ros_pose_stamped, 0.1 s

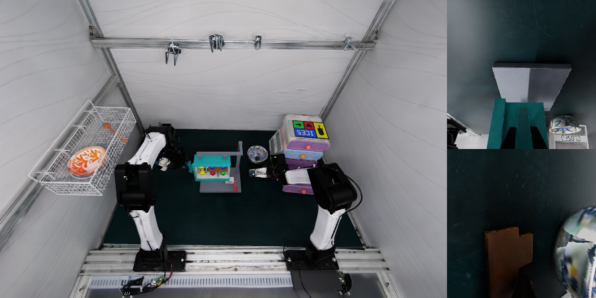R 437 -167 16, 62 29 -73, 75 6 66, 0. L 364 228 145, -1 -42 -91, 100 0 -2, 10. Camera -125 64 865, 64 -2 -76, -1 -100 1
right_pose: {position: {x: 0.4367, y: -0.1671, z: 0.0162}, orientation: {x: 0.600, y: 0.711, z: 0.334, w: 0.153}}
right_gripper: {position: 0.0000}
left_pose: {position: {x: 0.3640, y: 0.2277, z: 0.1446}, orientation: {x: 0.688, y: 0.692, z: -0.159, w: 0.148}}
left_gripper: {position: 0.0101}

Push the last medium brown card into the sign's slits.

right_pose: {position: {x: 0.4289, y: -0.1671, z: 0.0114}, orientation: {x: 0.608, y: 0.712, z: 0.321, w: 0.145}}
right_gripper: {position: 0.0004}
left_pose: {position: {x: 0.3639, y: 0.2277, z: 0.1446}, orientation: {x: 0.688, y: 0.692, z: -0.160, w: 0.148}}
left_gripper: {position: 0.0000}
